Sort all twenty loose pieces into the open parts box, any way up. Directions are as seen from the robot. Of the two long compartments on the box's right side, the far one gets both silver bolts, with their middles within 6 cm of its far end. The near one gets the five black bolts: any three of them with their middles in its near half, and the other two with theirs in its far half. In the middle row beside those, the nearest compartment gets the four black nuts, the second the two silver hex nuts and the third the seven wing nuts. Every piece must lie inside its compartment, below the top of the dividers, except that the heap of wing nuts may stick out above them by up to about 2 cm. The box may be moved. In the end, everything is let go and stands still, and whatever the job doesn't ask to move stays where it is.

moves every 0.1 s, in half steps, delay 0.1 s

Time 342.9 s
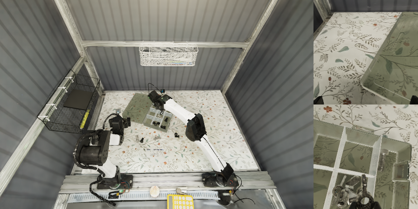C550 R520696409525574563597482483018 L436699383481541589598509517095

R496494496
R499492499
R499492499
R499492499
R499492499
R499492499
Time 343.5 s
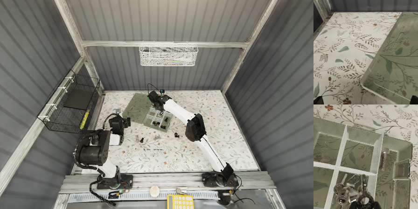C550 R519696408525574563597481484018 L436699383481541589598509517095

R499492499
R499492499
R497492500
R499492499
R496504499500498503490
R494514497497498503490
R493522496
R490510499499496504490
R492514500
R492512500500498503490
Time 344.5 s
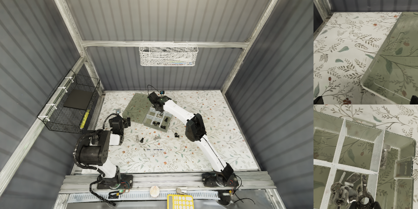C550 R520700408526575561597480484018 L436699383481541589598509517095

R493512502
R494514503
R496518502501500501490
R497512503
R496504504
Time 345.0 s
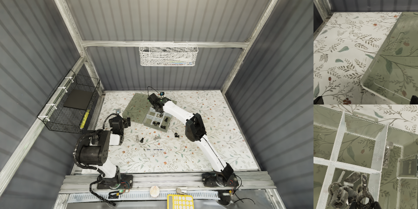C550 R520703408526575561597480484018 L436699383481541589598509517095

R496504502
hold
hold
R499500501501500501514
R499500501501500501509
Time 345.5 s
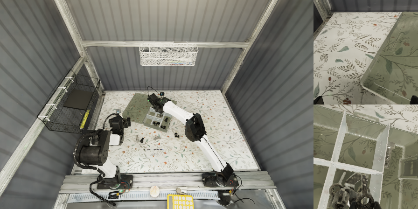C550 R519703408525575562597480484018 L436699383481541589598509517095

R499500501501500501507
hold
hold
hold
hold
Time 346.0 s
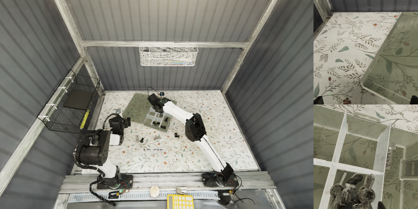C550 R519703408525574562597481484026 L436699383481541589598509517095

R497466489496490499500
R494432480491480497500
R496436466481470491500
R495442456474462486500
R488440449473456488500
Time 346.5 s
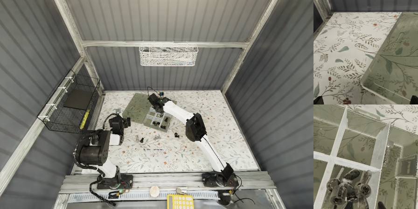C550 R520702406525576560596475491026 L436699383481541589598509517095

R485444444473454488500
R482444435471450489500
R483448428471448489500
R484456424471448489504
R486462423471448489500
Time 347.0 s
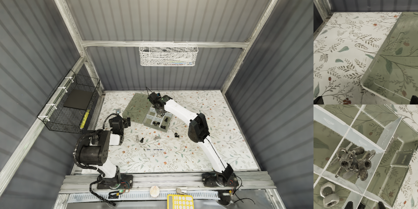C550 R519696397519583553592466519027 L436699383481541589598509517095

R483464423471446489505
R483466423473446491500
R483468420473444491505
R484468418473444494500
R484468418474444495500
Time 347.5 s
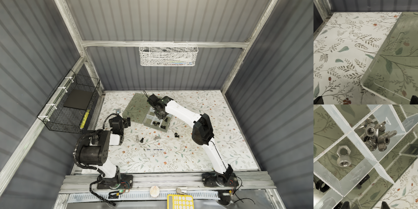C550 R516693385513588545578463550035 L436699383481541589598509517095

R484470418476444496500
R484472418476444496505
R483474420474442498505
R476476424479442502500
R472478428482442505500
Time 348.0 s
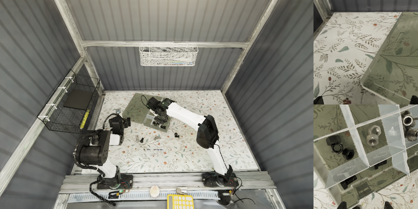C550 R514691373506593536557467575040 L436699383481541589598509517095

R471480426483442506500
R469480426485440507500
R471488426483440506500
R473490427482440507500
R473498433483440509500
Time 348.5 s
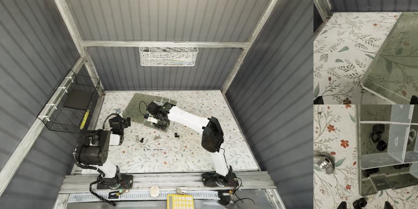C550 R511692360498596528529474592040 L436699383481541589598509517095

R475502437483440509500
R475504445485440510500
R473504452486440512500
R479516467485446510500
R485524475485452510500
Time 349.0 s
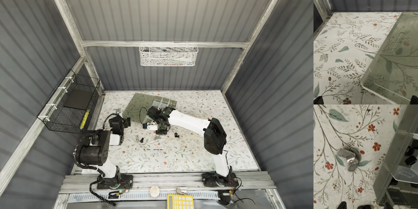C550 R509697352491598518498482598040 L436699383481541589598509517095

R488518483486464509500
R490516485486460509500
R487512485486452512500
R490522487486462509500
R493526487489474506500
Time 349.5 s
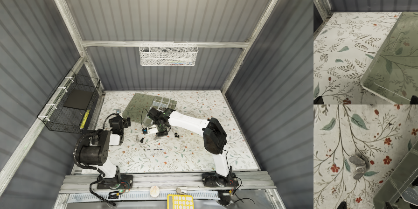C550 R506701350485598512475485596040 L436699383481541589598509517095

R493528487490484504500
R494530489490490502500
R494530489490494502500
R494532489490496502500
R497532489490498499500
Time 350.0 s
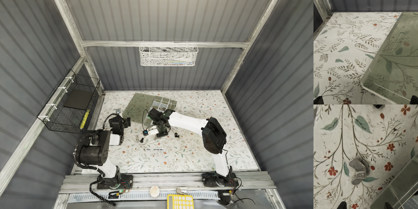C550 R506703350483598511469484594040 L436699383481541589598509517095

R498526490490498499500
R501522490490498499500
R500516489492498500500
R501514490492498500500
R501514487489498500500
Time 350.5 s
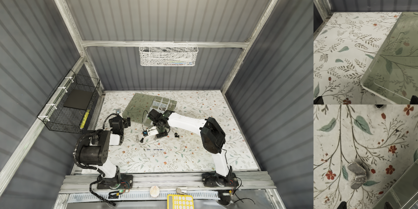C550 R505706350483598511469484594040 L436699383481541589598509517095

R501512487489498500500
R503512489490498499500
R503512489490498499500
R503512489490498499500
R503512489490498499500
R503512489490498499500
R503512489490498499500
R501512487489498500500
R501512487489498500500
R503510489490498499500
R503508489492498500500
R503508489492498500500
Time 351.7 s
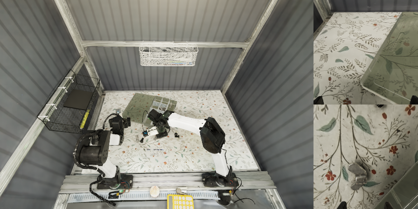C550 R505706350483598511469484594040 L436699383481541589598509517095

R503508489492498500500
R503508489492498500500
R503508489492498500500
R503508489492498500500
R503508491493498499500
R503506494
R501504496
R501502496
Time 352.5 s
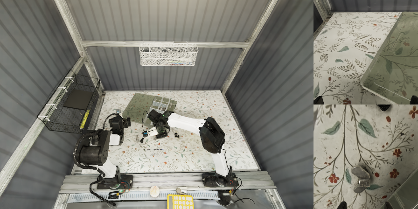C550 R505707349482598508469486594040 L436699383481541589598509517095

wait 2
R496514496496492502500
R491528492494488503500
R489538492494488503500
R489540495496490502500
R487532502500494503500
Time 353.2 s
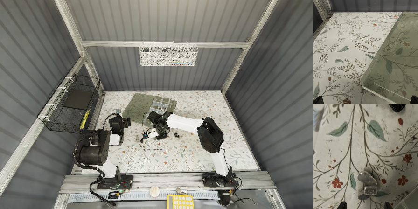C550 R505711348483598504465490593040 L436699383481541589598509517095

R487520505502496504500
R490516507
R492516509503500503500
R495518509503502500500
R497520509504504498500
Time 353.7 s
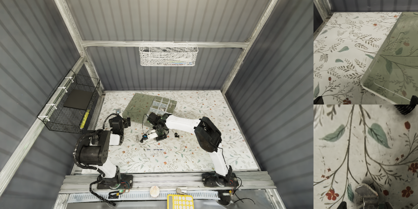C550 R504715348482598504464490593040 L436699383481541589598509517095

R499518510504504498500
R500512508504504498500
R500506508
R500504508
R502504507
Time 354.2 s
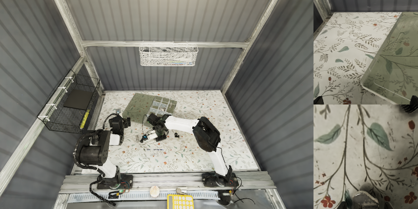C550 R503717348483598505464489593040 L436699383481541589598509517095

R502504507
R502502507
R502504507
R502504507
R502502507
R502502507
R502502507
R502502507
R502502507
R500502506
R499502504
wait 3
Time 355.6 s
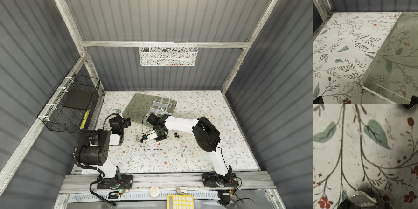C550 R504718349483598506465489593040 L436699383481541589598509517095

hold
R499500501501500501473
R499500501501500501473
R499500501500500500485
R501500499500500500494
R501500499500500500495
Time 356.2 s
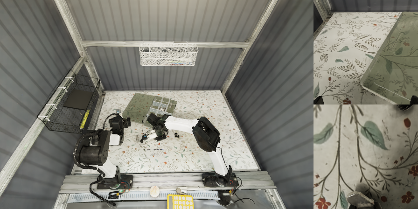C550 R503718350483598507466488593019 L436699383481541589598509517095

R501500499500500500495
R503458500500508503482
R503416503503516506490
R509388517504532510490
R511362532507544513490
R511350549509552517490
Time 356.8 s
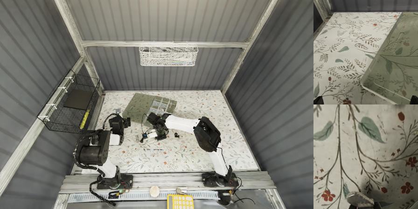C550 R504713350484598507473489596019 L436699383481541589598509517095

R517356558509556517490
R524388565505556513490
R528412566500556508490
R527418573500556508490
R526428580499556510490
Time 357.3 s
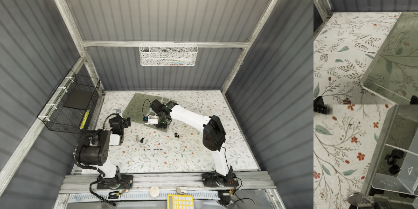C550 R506693362480596517508484598019 L436699383481541589598509517095

R527446579499552510490
R529458574496550510490
R522466555497538509490
R514464558496538513490
R511464563496540516490
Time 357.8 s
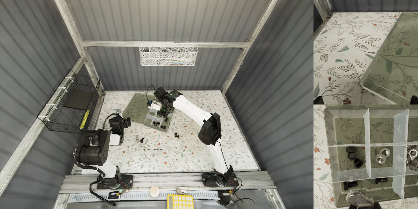C550 R511684378479595523539486591018 L436699383481541589598509517095

R505468549497530514490
R508472555502530518490
R506472558506530522490
R496470554510524524490
R495472572515528528490
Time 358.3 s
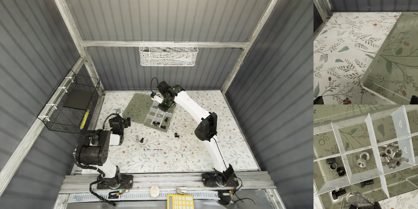C550 R514682390478593528558489581018 L436699383481541589598509517095

R496474585518532531490
R493478571515526528490
R496488576512530528490
R493496579511534529490
R495510578508544530490
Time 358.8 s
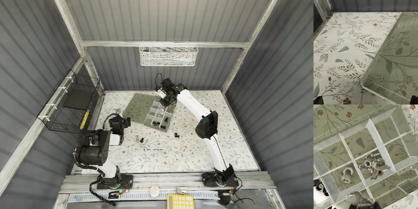C550 R516682401475589537573493568018 L436699383481541589598509517095

R500516572505546527490
R498502554506538522490
R491500536506526517490
R488496524506518511490
R488502519504512510490
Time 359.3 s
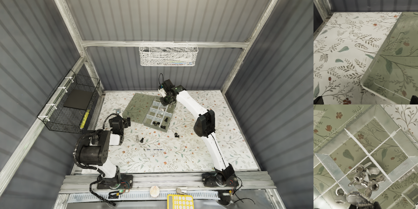C550 R517690409475588540587502550018 L436699383481541589598509517095

R489510514503510506490
R490508513503508506490
R490506513503506506490
R492504511504506504490
R490506513504506504490
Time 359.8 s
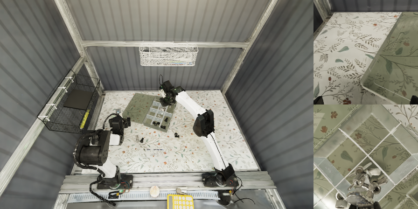C550 R517694409476589539589504545018 L436699383481541589598509517095

R490506510504506504490
R489500512504504504490
R489496512507502504490
R489488512507500504490
R489482512509500505490
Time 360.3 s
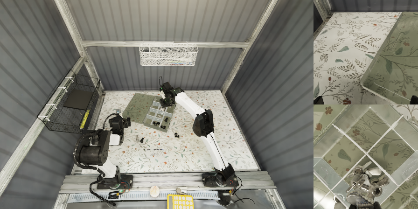C550 R517697409478590537591505542018 L436699383481541589598509517095

R489480512510500504490
R488480513510500504490
R489480512510500504490
R489478512510500504490
R489478512510498504490
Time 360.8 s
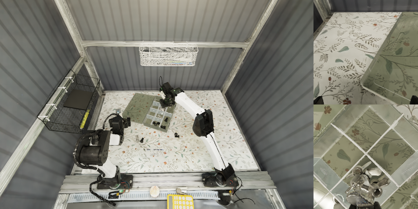C550 R517698409478590537591505542018 L436699383481541589598509517095

R489476512509498505490
R489476512509498505490
R489476512509498505490
R489476512509498505490
R489476512509498505490
R489476512509500505490
R490478510507500504490
R490478507507500504490
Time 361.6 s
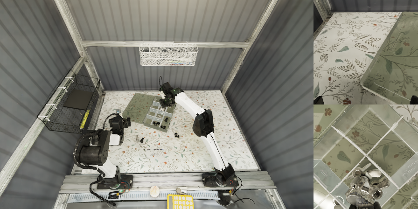C550 R517697409477590538591505542018 L436699383481541589598509517095

R492480506506498503490
R493484504
R494486503
R494488503
R494490500
